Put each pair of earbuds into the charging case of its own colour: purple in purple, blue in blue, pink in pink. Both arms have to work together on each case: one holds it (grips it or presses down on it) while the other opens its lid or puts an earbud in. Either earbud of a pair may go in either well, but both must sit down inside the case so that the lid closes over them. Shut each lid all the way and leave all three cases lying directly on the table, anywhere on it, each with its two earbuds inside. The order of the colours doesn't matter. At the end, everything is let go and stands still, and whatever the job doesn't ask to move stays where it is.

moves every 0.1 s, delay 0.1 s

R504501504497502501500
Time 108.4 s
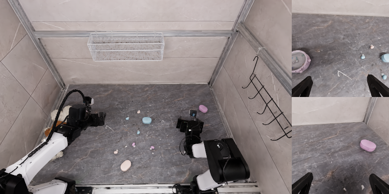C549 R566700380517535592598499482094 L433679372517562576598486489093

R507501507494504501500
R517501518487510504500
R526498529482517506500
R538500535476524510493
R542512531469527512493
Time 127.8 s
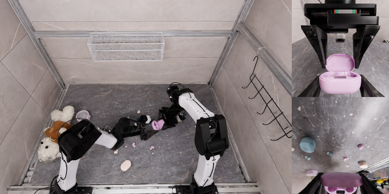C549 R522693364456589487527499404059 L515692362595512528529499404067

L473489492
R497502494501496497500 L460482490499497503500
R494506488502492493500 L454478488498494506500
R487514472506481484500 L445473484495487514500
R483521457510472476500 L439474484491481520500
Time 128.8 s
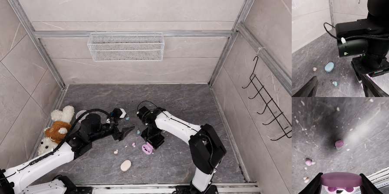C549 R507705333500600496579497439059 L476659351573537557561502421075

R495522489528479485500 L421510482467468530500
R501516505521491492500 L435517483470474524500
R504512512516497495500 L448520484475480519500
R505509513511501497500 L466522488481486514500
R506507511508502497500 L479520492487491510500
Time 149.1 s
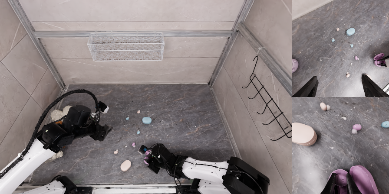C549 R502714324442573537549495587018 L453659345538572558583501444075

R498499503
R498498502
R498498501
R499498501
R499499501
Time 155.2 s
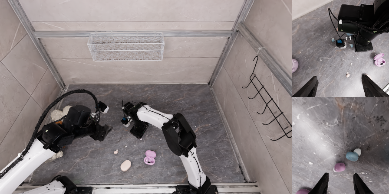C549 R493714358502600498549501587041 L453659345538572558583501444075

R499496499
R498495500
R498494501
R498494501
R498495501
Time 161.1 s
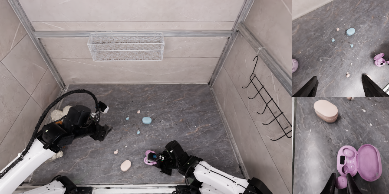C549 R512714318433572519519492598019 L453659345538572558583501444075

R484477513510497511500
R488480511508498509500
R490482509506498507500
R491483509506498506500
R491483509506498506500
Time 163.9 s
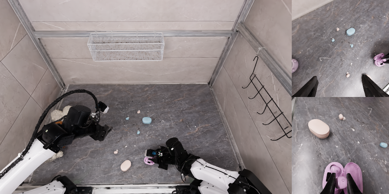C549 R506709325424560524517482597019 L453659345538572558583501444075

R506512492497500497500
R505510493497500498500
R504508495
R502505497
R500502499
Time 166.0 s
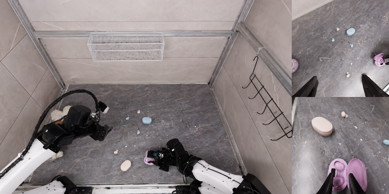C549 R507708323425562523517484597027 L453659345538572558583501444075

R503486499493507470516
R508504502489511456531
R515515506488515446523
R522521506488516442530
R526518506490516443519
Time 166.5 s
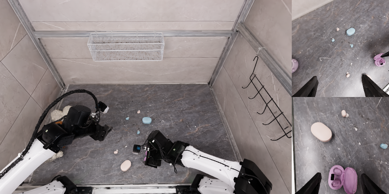C549 R500701324453586519515486598070 L453659345538572558583501444075

R530512503493513453516
R531507500495510463507
R532502496497506475500
R527499495499503483500
R521499495500501488500
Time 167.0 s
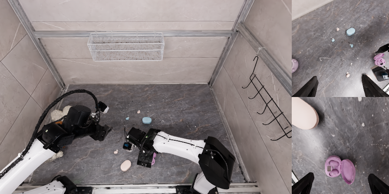C549 R502705326495599514521487597090 L453659345538572558583501444075

R515498496500500491500
R513498498500500492500
R511498498500500493500
R509499499500500494500
R507500498500500496500
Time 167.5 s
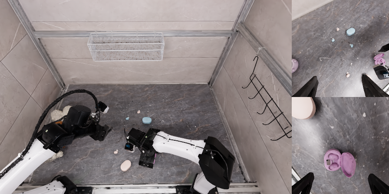C549 R506704326502599515521485597090 L453659345538572558583501444075

R504501499
R502500499
hold
hold
hold
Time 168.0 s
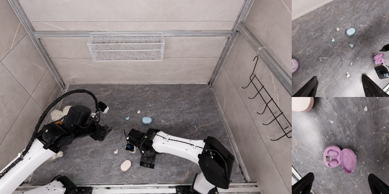C549 R507704325505599515521485597090 L453659345538572558583501444075

hold
R499504500
R499507500
R500516501
R501525500500501500500
R502531499
R502532500
R499525501500501501494
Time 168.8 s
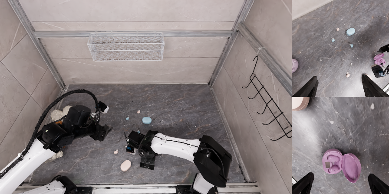C549 R507711325506599514521485597090 L453659345538572558583501444075

R499518501501501502494
R499511501
R501508500
R502506499
R503506499
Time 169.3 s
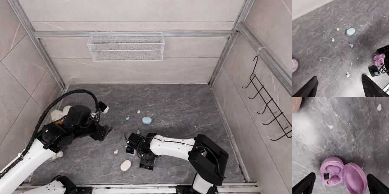C549 R506714326504599515522484596085 L453659345538572558583501444075

R504506498
R504506498
R503505498
R501502500
hold
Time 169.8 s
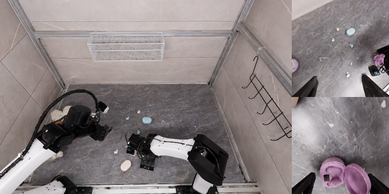C549 R507716325504599515522485596085 L453659345538572558583501444075

R500499499
R501498498502500499500
R500496498505500499492
R500493497508500498492
R499491498511500498489
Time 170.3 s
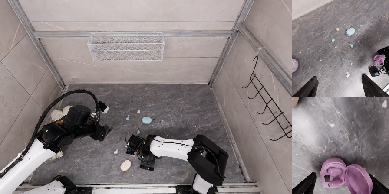C549 R507716324506598517521482596078 L453659345538572558583501444075

R499489500513500499492
R500489501514501499489
R500489502515501499493
R499490503515502499491
R498491503515502499494
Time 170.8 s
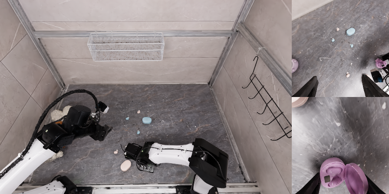C549 R507715322509595529519470593063 L453659345538572558583501444075

R499493503516502499491
R499495503516502499494
R500497502516502499489
R501499502515502498492
R501501501515502498487
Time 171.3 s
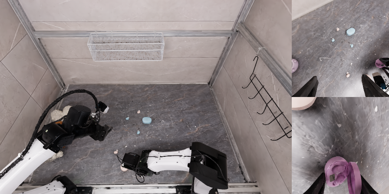C549 R506715321510589545517454587046 L453659345538572558583501444075

R501502501514502497491
R501503500512502498487
R500503501511502498492
R501502501508502499493
R502505500505502499500
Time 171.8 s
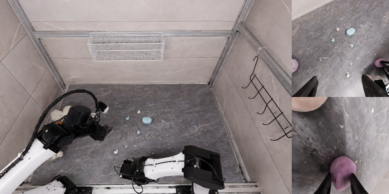C549 R505716320513581557516442580031 L453659345538572558583501444075

R503504500502502499500
R503505500
R503505500
R503505500
R503505500
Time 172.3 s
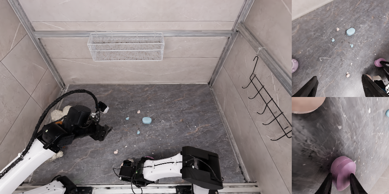C549 R505716320513580558517440578029 L453659345538572558583501444075

R503505499
R503505499
R502504498
R502504498
R502504497
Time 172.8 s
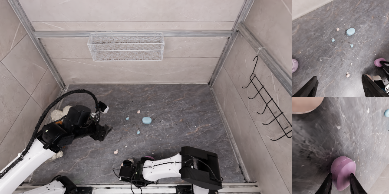C549 R505716320513579560517439577029 L453659345538572558583501444075

R502504497
R502504497
R502504497
R502504497498500499508
R502504497498500499508
R502504497498500500505
R502502497
R502502497
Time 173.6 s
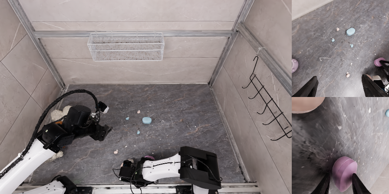C549 R505717321513579560517438577036 L453659345538572558583501444075

R502501497
R502501497498500500512
R502501496498500500512
R501495494497500500508
R500491492496500500500
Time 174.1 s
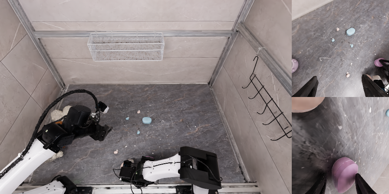C549 R505717320513579560517439577047 L453659345538572558583501444075

R499481493488502502500
R497471493480503504500
R495457508476509508500
R493445526477516511500
R494446545482524510500
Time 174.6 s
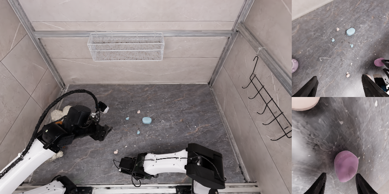C549 R505712320515590541527457586049 L453659345538572558583501444075

R498453554486530508500
R501470562488535506511
R503483566489539505511
R503488569490542507514
R501487571493544509509
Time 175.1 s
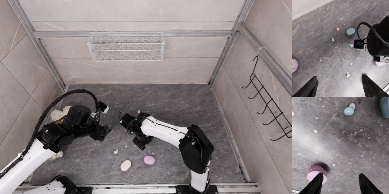C549 R502701349516598512573480565063 L453659345538572558583501444075

R500488570495544510512
R500489568496544510507
R501499559497540509507
R501506552498537509500
R502513537499530506500
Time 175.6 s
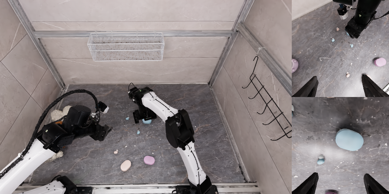C549 R501705378505600499599496516078 L453659345538572558583501444075

R501515530501523505500
R500508519502515503500
R499500516504509503500
R498491516506505502500
R499487515507503502500
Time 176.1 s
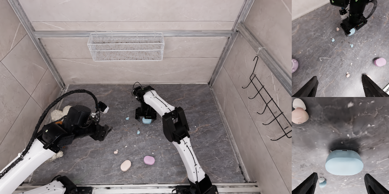C549 R501713382501600493600498496078 L453659345538572558583501444075

R500487514507501501500
R501487513506501500500
R502487512506500500500
R502487511505500500500
R503489510505500499500
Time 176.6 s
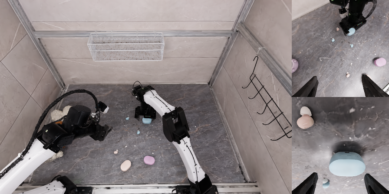C549 R500712384499600495600500494078 L453659345538572558583501444075

R503491508504500499500
R503494504
R503497501
R502497500
R501497500
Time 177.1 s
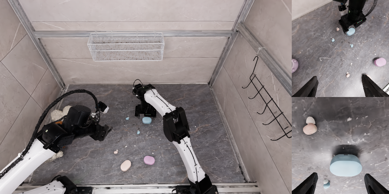C549 R501711386500600499600500494078 L453659345538572558583501444075

R501497499
R500497499
R500497500
R500497500
R500497500
R500497500
R499497500
R499498500
R501499500
R502501500
R504505499
R506509498
R504511500501499501495
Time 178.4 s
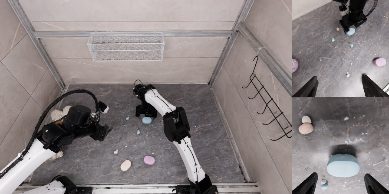C549 R502712385501600498600499494078 L453659345538572558583501444075

R502512502501499501495
R499509504
R498506504
R498505502
R499505501
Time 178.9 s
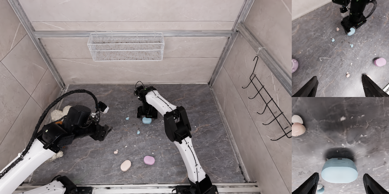C549 R504714386501600498600499495074 L453659345538572558583501444075

R499505500
R499504500
R499504500
R499504499
R500503499
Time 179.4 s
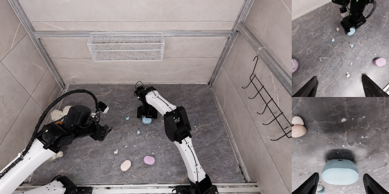C549 R503715386500600499600499495074 L453659345538572558583501444075

R500502499
hold
hold
hold
hold
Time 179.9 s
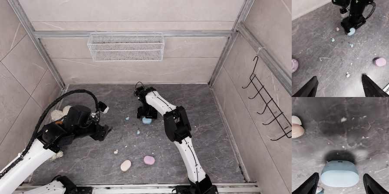C549 R503716386501600498600499495074 L453659345538572558583501444075

R499499500500500500495
R499499500500500500495
R499499500500500500494
R499499500500500500494
R499499500500500500494
R499499500500500500494
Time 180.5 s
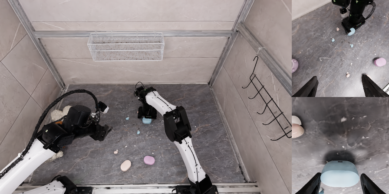C549 R503716386501600498600499495064 L453659345538572558583501444075

R499499500500500500494
R499499500500500500494
R499499500500500500494
R499499500501500500495
R499499501501500501495
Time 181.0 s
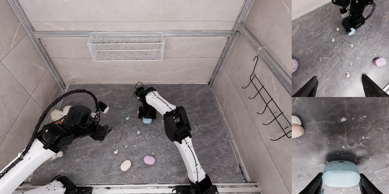C549 R503716386501600498600499495059 L453659345538572558583501444075

R500497501501500501507
R500494500
R499487498500501500500 L504505500501502499500
R498480497499503500500 L507509501502504497500
R493471488495512502500 L516520501506510494500
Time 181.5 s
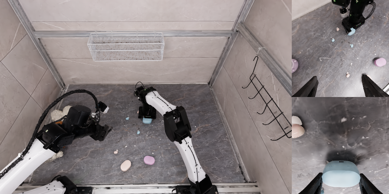C549 R503715386500600499600499494059 L453660345538572558583501444075

R490468476490521502500 L524526502510515491500
R484469457482534504500 L533530504515520487507
R478470442476544506500 L540527508518523484507
R474469432473551510500 L545524510520525480506
R472463430473555514500 L548518511521526478500
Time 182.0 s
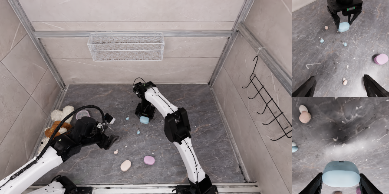C549 R497702375490598485591503458059 L462681344556564553570497428082

R472462435476555516500 L548514511521526477500
R468464446480553519500 L546510510520525477500
R469476463486542517500 L537497508519521479500
R473486476489532514500 L530487506518516482500
R479496491493521509500 L520476504516511485500
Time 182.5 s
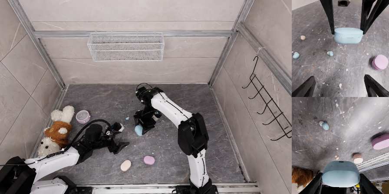C549 R492689353465591477556500417059 L473695346576548543552494415083

R485502498495512506500 L513478502512508490500
R490504500496506503500 L508484500508505494500
R493504499497503502500 L504492499505504496500
R495505498497502502500 L503495499503503498500
R495505498 L502497498502503498500
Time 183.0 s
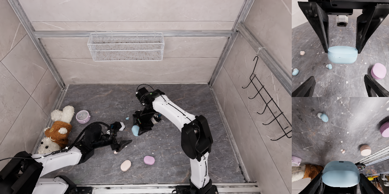C549 R489687353457588479544500410059 L477690348583536543546498411083

R496505497 L502500498
R498505497 L501501498
R499504498 L500502499
R500503499
R500502500
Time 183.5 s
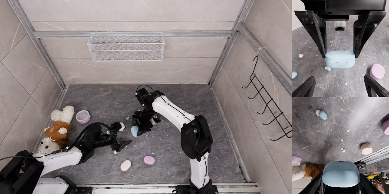C549 R488688352455587478543499410059 L478689347585534541544499410083

R501502500
R501502500
R501502500
R501502500
R501502500
R501502500
R501502500
R501502500
R501502500
L503501501
L506501503
L512502506
L518499510
L523496513503499499500
L524490516504498497500
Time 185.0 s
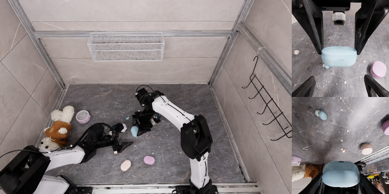C549 R488688352455587478543499410059 L480694347584538539543497410083

L519487516505498497500
L515487514504497497500
L510486511504498497500
L508486509503498497500
L506486508503498497500
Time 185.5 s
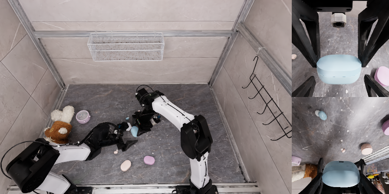C549 R488688352455587478543499410059 L484695350584538540543498410083

L506487508503498497500
L506487507503498497500
L506487507502499497500
L505489505502499498500
L503493504
